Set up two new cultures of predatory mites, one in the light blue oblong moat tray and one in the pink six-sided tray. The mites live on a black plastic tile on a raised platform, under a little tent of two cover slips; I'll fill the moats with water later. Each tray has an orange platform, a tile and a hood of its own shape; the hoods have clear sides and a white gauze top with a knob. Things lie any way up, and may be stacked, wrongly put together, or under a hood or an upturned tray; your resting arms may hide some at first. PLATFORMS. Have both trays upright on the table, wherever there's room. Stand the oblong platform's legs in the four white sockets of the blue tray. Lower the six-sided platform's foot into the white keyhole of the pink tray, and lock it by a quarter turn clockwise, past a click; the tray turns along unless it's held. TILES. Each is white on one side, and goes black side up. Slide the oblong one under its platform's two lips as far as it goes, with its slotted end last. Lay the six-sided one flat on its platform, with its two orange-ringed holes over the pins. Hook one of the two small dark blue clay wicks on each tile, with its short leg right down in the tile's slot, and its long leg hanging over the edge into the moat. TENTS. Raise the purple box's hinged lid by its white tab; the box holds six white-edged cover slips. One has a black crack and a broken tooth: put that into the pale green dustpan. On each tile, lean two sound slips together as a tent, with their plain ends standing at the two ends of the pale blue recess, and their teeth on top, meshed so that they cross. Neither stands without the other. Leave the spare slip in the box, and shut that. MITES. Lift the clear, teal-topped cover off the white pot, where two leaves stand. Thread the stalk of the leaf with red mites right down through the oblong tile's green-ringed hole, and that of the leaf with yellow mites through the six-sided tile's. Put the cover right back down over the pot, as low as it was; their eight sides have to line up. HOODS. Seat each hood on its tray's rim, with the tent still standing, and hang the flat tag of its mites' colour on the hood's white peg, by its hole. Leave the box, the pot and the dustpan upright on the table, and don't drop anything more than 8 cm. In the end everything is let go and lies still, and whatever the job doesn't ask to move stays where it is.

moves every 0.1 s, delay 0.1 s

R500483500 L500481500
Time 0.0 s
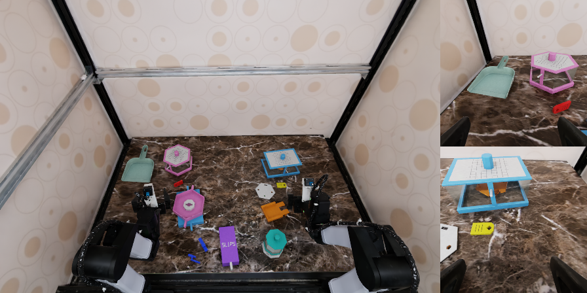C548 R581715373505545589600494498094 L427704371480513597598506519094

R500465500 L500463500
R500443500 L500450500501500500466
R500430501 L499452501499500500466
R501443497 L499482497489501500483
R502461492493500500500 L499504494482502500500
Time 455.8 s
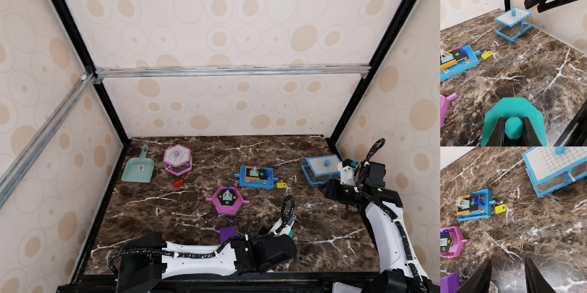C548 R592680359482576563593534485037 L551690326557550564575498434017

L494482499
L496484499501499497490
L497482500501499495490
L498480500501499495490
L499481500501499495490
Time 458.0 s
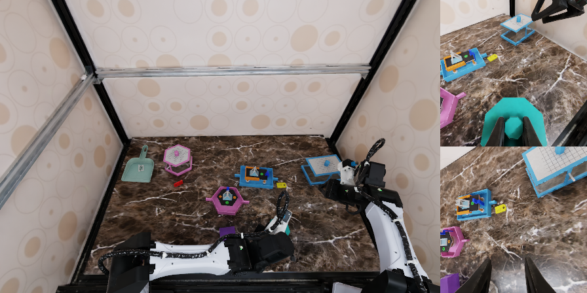C548 R592680359482576563593534485037 L546685326556549567578496438017

L473497505500492500490
L473501505500492502490
L471504505499492503490
L469505505499491504490
L467505506499491503490
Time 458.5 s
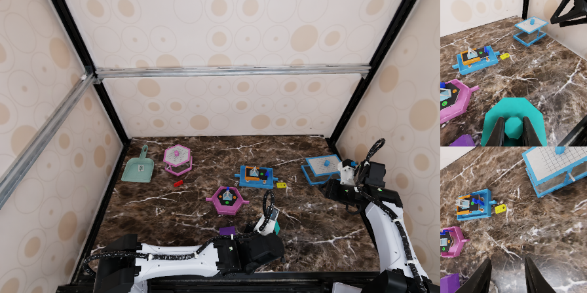C548 R592680359482576563593534485037 L537684327550547572584494446018

L466505506499490503490
L467506506499490504490
L469505505499491504490
L470506505500491504490
L469507504499492504490
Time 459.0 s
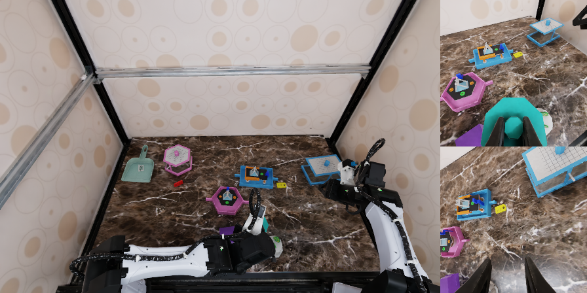C548 R592680359482576563593534485037 L529683329544547577588493454018

L469507505499491505490
L468506505499491505490
L466507505500490505490
L464508505499490505490
L464508505499490505490
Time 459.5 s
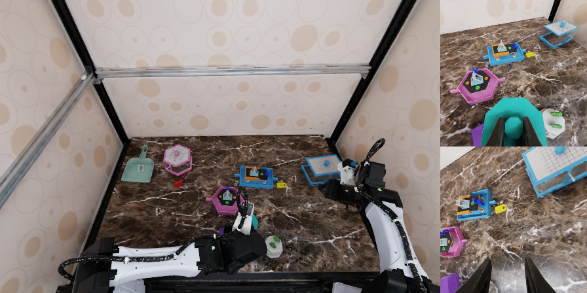C548 R592680359482576563593534485037 L520683330537547580592493462018

L466507505499491505490
L468508504500491506490
L469508503499492506490
L468508503499491506490
L466508504499491506490
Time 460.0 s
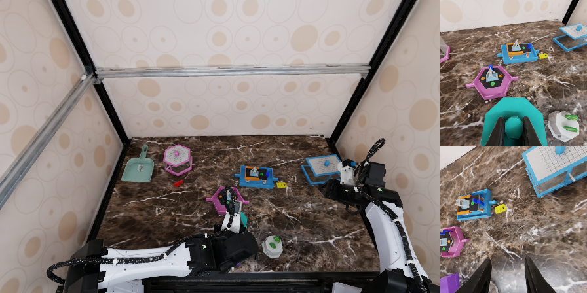C548 R592680359482576563593534485037 L511683332529547583595491471018

L464508504499490506490
L463509504499490507490
L464509504499490507490
L464509503499491507490
L466509503499491507490
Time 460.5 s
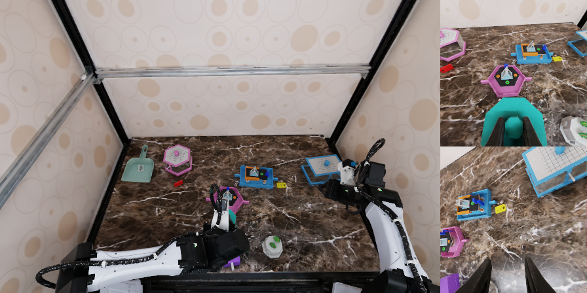C548 R592680359482576563593534485037 L501683334521548585598490481018

L467508502499491507490
L467508502499491508490
L465509502499491508490
L463509502499491508490
L462509503499490508490
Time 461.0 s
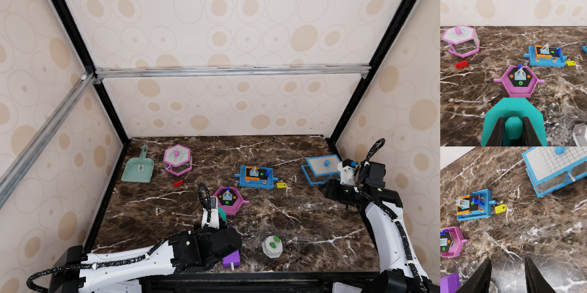C548 R592680359482576563593534485037 L493683335513548587599490490018

L463508502499490508490
L464508502499491508490
L465509501498491509490
L466508501498492509490
L466508501498492509490
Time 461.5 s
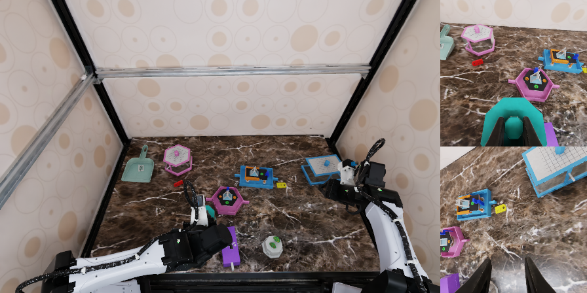C548 R592680359482576563593534485037 L483683337505548588599489501018

L465509501498492509490
L464509500498491509490
L464508500498491509490
L464508500498491509490
L463508500498491509490
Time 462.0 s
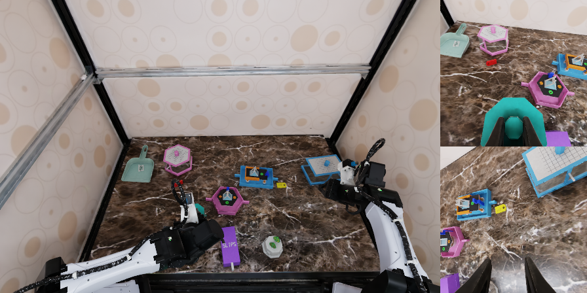C548 R592680359482576563593534485037 L473684338496548587599489511018

L465508500498491509490
L468508499497492509490
L469508499497492509490
L468508499497492509490
L466509499497492509490
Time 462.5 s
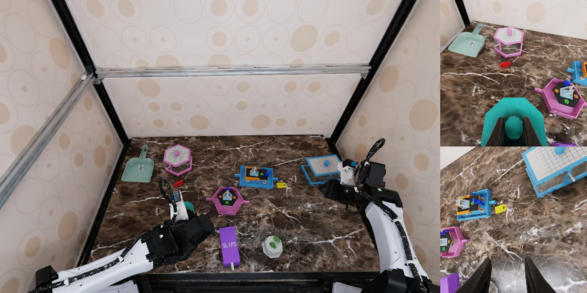C548 R592680359482576563593534485037 L464683340487548587597488521018

L465508499496492509490
L465508498496492509490
L467508498496493509490
L469510497495494509490
L472510498494494509490
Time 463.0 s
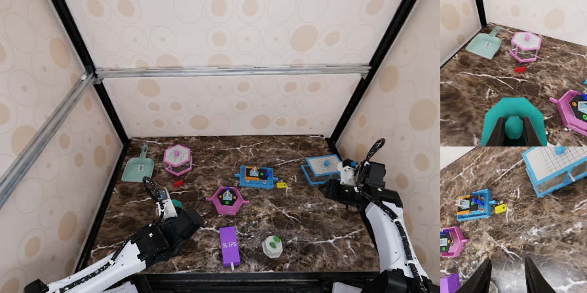C548 R592680359482576563593534485037 L454683341478547585594488531018

L474509498494495508490
L475510498494495508490
L474510498494495507490
L474510499494495506490
L475510500494495505490
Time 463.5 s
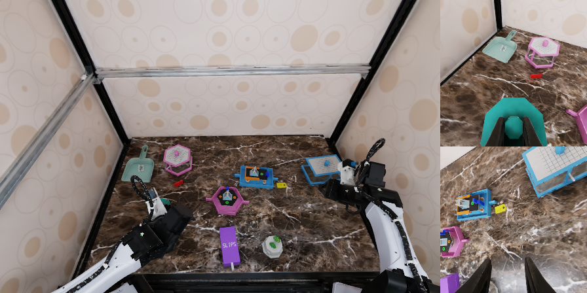C548 R592680359482576563593534485037 L443683342467546582590490542018

L476510500494495505490
L479510500493496505490
L481510500493497504490
L481510500493497504490
L481510499494497503490
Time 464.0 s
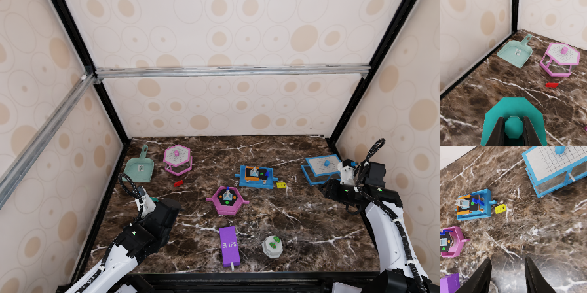C548 R592680359482576563593534485037 L434683343458546578585491551018

L488510499494500503490
L490510499494500503490
L492510500494500503490
L490510500494499502490
L491510500494500502490
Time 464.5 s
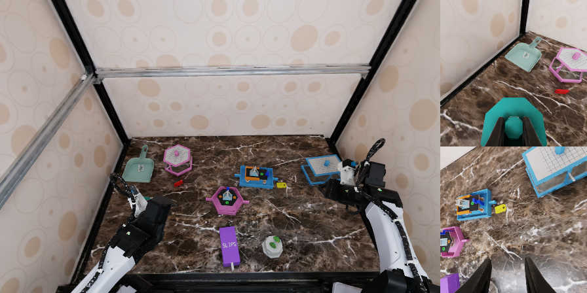C548 R592680359482576563593534485037 L428683344453546576582492556018

L492510500494500502490
L493510500494500502490
L493510500494500502490
L494510499494500502490
L497510499494501502490
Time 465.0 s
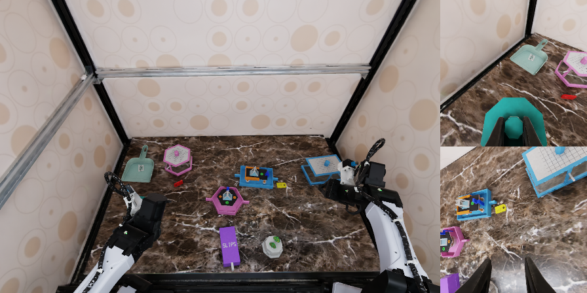C548 R592680359482576563593534485037 L423683344450546573580492560018

L500510499494502501490
L501511499494503501490
L501511499494502501490
L501510499494502501490
L501508499495502501490
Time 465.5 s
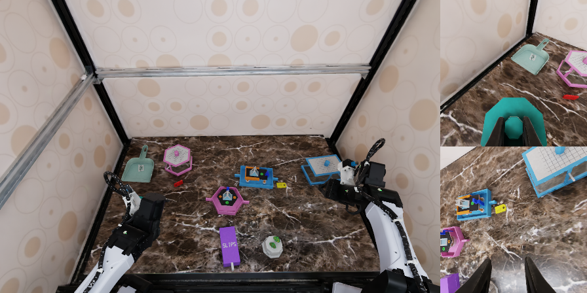C548 R592680359482576563593534485037 L423684344450546573580493559018

L500507498496501501490
L500505498496501501490
L499505498497500501490
L499503498
L499501499
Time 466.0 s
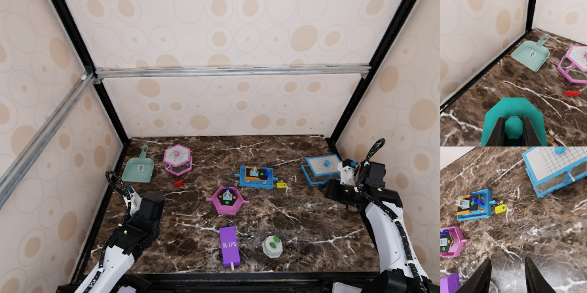C548 R592680359482576563593534485037 L423685344451549572581496558018

hold
hold
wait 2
R490505492500494497494
R479511483501488495494
R471516475501482492488
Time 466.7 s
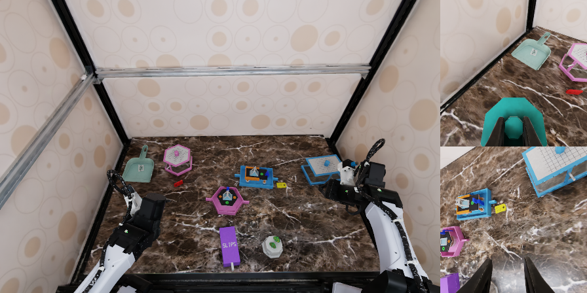C548 R591681357482576562593534486034 L423686344451549572581496558018

R466516472502478491488
R475511480503482492492
R476514479502482491500
R474516477502481491500
R477515479501483492500
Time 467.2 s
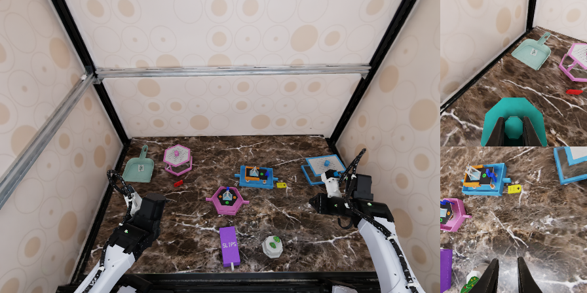C548 R579687347474577559596526508021 L423686344451549572581497558018

R477515479502482491500
R476516478502481490500
R478516479501483492500
R477516478502483492500
R476516477502482491500
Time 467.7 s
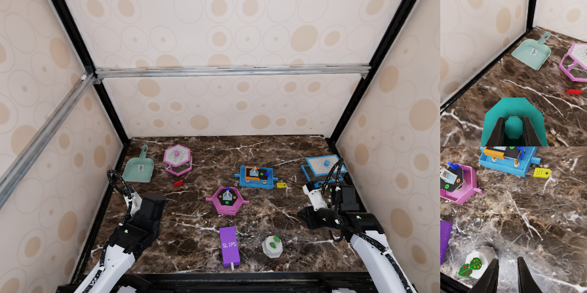C548 R568693338467578553593518531021 L423686344451549572581497558018

R478515480501484492500
R478515480502484491500
R478517479502484491500
R479516481502485492500
R480514483503485492500
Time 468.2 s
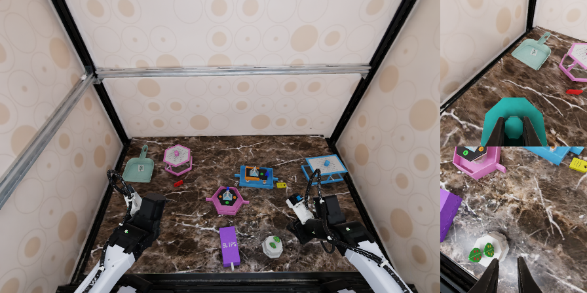C548 R558699327463581545584510553021 L423686344451549572581497558018

R482512486503487492500
R481512486503487493500
R487510491503491495500
R491508494503493496500
R491507495503494496500
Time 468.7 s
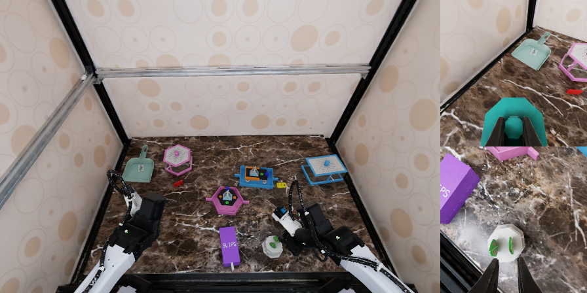C548 R551704319461584539574503567021 L423686344451549572581497558018

R490506495503494496500
R492505496503495497500
R494506498502497497500
R495506498501498498500
R494505497501497498500
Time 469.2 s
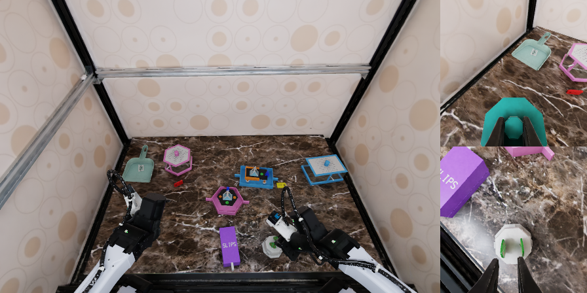C548 R547705316461584537568499574021 L423686344450549572581497558018

R493506497501497498500
R495506498
R497505500
R499504502
R499503502
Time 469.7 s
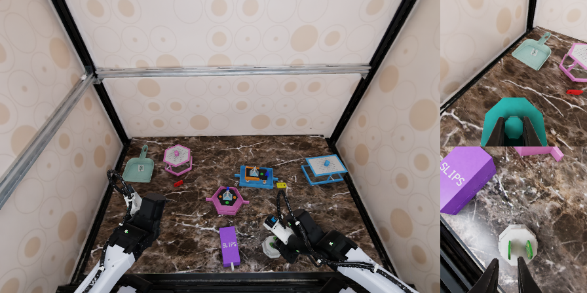C548 R546706315461585536565497576021 L423686344450549572581497558018

R499503502
R499503502
R499503501
hold
hold
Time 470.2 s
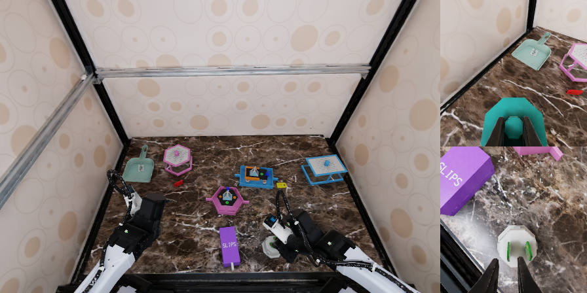C548 R546707315462585537565497576021 L423686344450549572581497558018

hold
hold
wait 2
R499506501
R497511502
R497510502
